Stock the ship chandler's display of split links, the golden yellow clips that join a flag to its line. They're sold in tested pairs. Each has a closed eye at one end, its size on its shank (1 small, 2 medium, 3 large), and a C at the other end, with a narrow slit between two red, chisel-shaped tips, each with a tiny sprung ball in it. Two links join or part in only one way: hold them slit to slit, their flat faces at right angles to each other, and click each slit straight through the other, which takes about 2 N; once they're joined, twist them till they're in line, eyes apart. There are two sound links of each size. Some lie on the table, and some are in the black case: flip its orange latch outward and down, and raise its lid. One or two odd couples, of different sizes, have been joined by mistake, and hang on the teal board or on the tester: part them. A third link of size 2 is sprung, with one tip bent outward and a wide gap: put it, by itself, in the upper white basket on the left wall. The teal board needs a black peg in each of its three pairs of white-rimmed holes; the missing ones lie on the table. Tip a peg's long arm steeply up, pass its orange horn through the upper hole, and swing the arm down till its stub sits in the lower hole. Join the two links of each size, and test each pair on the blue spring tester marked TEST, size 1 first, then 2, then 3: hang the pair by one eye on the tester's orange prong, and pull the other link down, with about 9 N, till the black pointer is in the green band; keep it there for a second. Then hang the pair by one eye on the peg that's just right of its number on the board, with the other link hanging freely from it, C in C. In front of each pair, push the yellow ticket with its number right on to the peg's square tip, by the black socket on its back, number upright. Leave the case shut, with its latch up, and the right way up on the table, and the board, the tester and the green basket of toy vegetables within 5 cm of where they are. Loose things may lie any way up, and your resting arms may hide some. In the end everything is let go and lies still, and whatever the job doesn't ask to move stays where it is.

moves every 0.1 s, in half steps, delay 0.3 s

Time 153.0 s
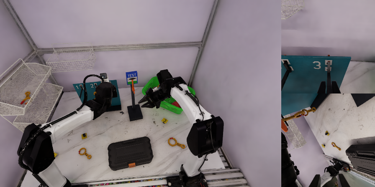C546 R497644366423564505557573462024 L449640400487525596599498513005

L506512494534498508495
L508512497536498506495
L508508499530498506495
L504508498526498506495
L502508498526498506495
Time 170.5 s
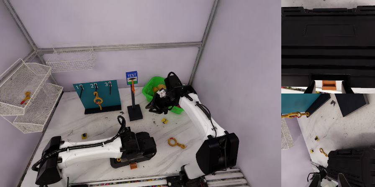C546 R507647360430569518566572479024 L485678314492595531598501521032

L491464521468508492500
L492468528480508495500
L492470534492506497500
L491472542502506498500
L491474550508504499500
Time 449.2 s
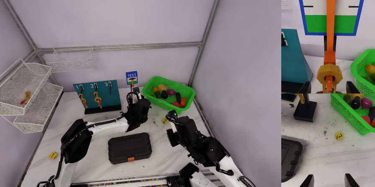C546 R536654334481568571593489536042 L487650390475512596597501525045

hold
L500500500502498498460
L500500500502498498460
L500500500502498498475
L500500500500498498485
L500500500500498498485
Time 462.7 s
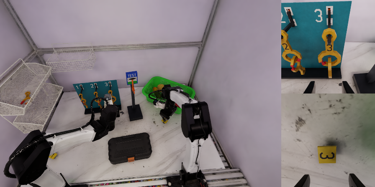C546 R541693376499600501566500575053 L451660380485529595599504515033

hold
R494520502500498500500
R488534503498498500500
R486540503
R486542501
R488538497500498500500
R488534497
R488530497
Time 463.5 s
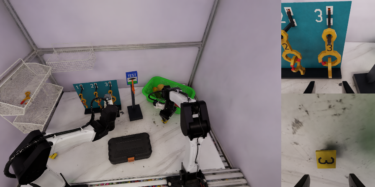C546 R541696377500600499566501575053 L451660380485529595599504515033

R488528497
R488528495
R488528493
R490528493
R490522493
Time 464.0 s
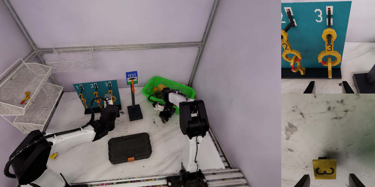C546 R541701378500600499566501575053 L451660380485529595599504515033

R490516493
R490512493
R490512493
R491512491
R493510491
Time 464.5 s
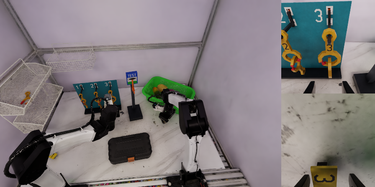C546 R541703378500600500566500575053 L451660380485529595599504515033

R494506496
hold
hold
hold
hold
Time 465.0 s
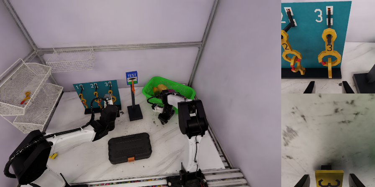C546 R540705377500600499565501576053 L451660380485529595599504515033

hold
R500500498498500500460 L479500479492502503500
R500500498498500500460 L457500459484502507500
R500500498498500500464 L444498444479504509500
R496474498502498498470 L438494440477504509500
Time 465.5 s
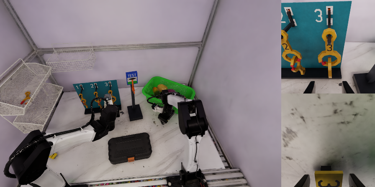C546 R540705377500600499565501576045 L451660380485529594599504515033

R492452497504496496470 L434506438473504510500
R490436497504494496470 L436518440469504512500
R476418500514490493490 L436524436465504512500
R466404506525486490490 L436524432465506510500
R460402503529484488490 L438526432465504510500
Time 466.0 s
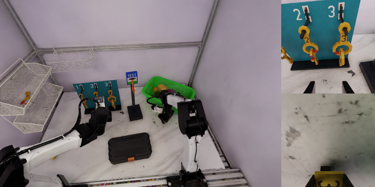C546 R539704376500600497564502576031 L442657369487537592599510510033

R454402505533482486490 L436526430463504508500
R454408505535482484490 L436526430461504507500
R457412507537484484490 L438524432464504506500
R455408509539484487490 L440516430464506504500
R453404511541486489490 L441510428466506502500
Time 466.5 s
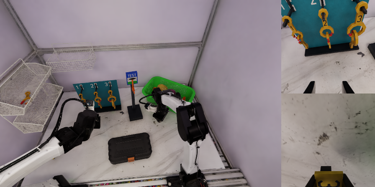C546 R529694373504600506554493584031 L430656356488551585599515505033

R457406513541486489490 L444506432466506502500
R451402515545486493490 L448500430468508500500
R449396517546488495490 L448500430466508498500
R449394517546488497490 L451500429468508498500
R445390518548488499490 L469500450476508498500
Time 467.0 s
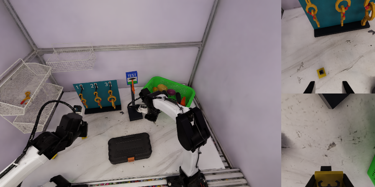C546 R516684371509597522540476589031 L418658343488566574599516501033

R445388518550490501490 L492500469484510499500
R445386518550490503490 L503500488490508499500
R441382520552490507490 L504496498494504500500
R438380522553490512490 L500492502
R436378522553492514490 L500490504
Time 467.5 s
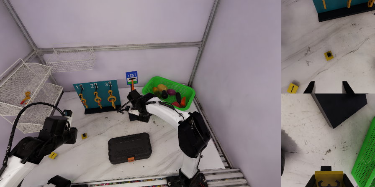C546 R504674368509592539526460588031 L410658333491575565599514497033

R432382530553490512490 L500490506
R425384539553490510490 L500494504
R423390543552488507490
R421404549550488503490
R418420553546488499490
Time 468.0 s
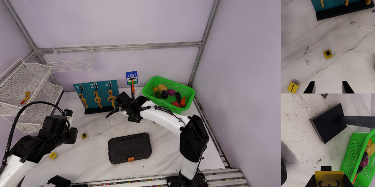C546 R490663367502582557516444581031 L411658332492576564599514495033

R416426555546488499490
R441430546540492503490
R441422544540492503490
R433414546542492503490
R417410551546488503490
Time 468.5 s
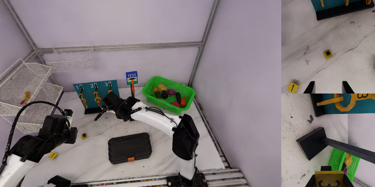C546 R474656372495570571505429570031 L410658333492576564599514495033

R437424540540492505490
R443426542538494504490
R447422547538494506490
R441418550538494508490
R455426541534496508490
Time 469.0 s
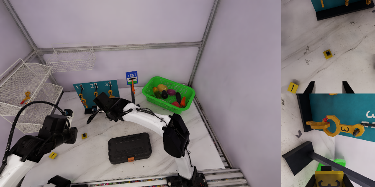C546 R461652376490560579495420560031 L410657333492576564599514495033

R471434542527502510490
R485438543523504512490
R491442548521506513490
R497444546521508513490
R499446542519508513490
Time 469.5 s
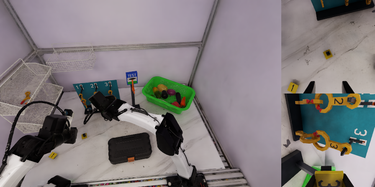C546 R453651381485553584488415552031 L411657333492576564599514495033

R501446542519508515490
R501448542517508515490
R501450540517508515490
R500454538517508515490
R500450534515506515490
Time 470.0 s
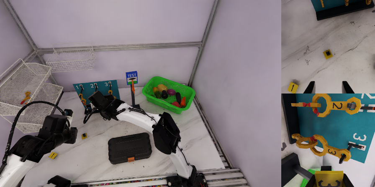C546 R451652384485551585487414550031 L411657333492576564599514495033

R500446530515506515490
R502444528515506515490
R502444526515506515490
R500442526515506515490
R500444526515506515490
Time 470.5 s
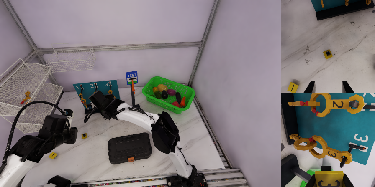C546 R451653386486551585487414549031 L411657333492576564599514495033

R501448522513506515490
R503464516511504511490
R504480506508504505490
R504488502
R506494498
R504498496
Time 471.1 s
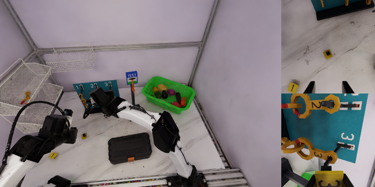C546 R450648389484546587493411545031 L411657333492576564599514495033

R502500496
R502500496
R502500496
R502500496
R502500496
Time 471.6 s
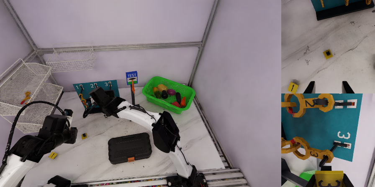C546 R451646390485543589495410543031 L410657333492576564599514495033

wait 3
R502496498
R500494498
R500494498
R500494498
R502494500
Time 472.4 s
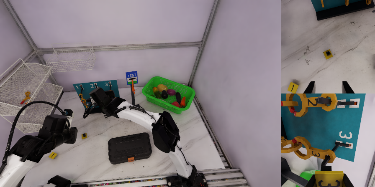C546 R451647390486544589494410544031 L410657333492576564599514495033

R504492500
R504492502502502500490
R500506502500502498490
R498518504
R498522504498502496490
R496528504496502496490
R496532506496502494490
R494538506496502494490
R494542506495502492490
R494542506495502492490
R494542506494502494490
R491540507508502497490
R491540507522502497490
